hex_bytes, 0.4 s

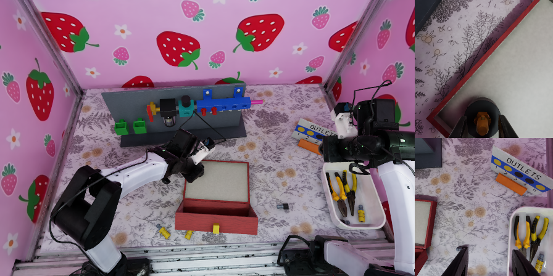R 350 611 364, -2 87 50, 100 0 5, 47. L -27 816 405, 38 87 32, 62 1 -78, 30. Camera 874, 1 84 55, 100 -1 0

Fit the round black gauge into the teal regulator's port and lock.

8008008008008008007BE800808808800800800B85
